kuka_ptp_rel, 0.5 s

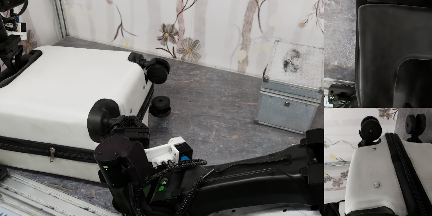R joints 96 39 6 18 69 105, 134 -105 183, 89 45 -10, -10 -2 -99, 55. L joints -5 70 72 -90 2 -18, 184 289 205, 3 -1 -100, 22 -98 2, 50. Camera -301 -367 642, 72 32 -62, 41 -91 0

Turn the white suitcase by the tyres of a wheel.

R: GRIP(43.5)
L: PTP_REL {A1 -0.10, A2 0.12, A3 0.20, A4 0.27, A5 -0.12, A6 -0.06}
L: GRIP(31.7)
